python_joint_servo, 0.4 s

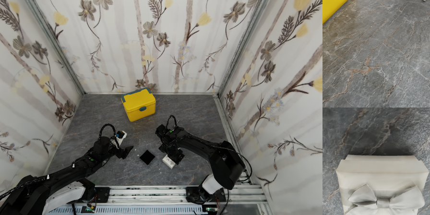R joints 43 88 59 -61 -1 85, 182 -126 68, -2 0 -100, -66 -75 1, 88. L joints -26 61 14 16 11 5, 256 136 82, 65 -56 -52, -64 -76 1, 87. Camera -130 -58 888, 64 -1 -77, -1 -100 1
right.servo_j([0.756, 1.538, 1.029, -1.061, -0.010, 1.481])
right.gripper.move(0.088)
left.servo_j([-0.452, 1.062, 0.236, 0.279, 0.188, 0.092])
left.gripper.move(0.087)

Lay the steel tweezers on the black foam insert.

right.servo_j([0.577, 1.638, 1.266, -1.169, -0.015, 1.231])
right.gripper.move(0.076)
left.gripper.move(0.088)
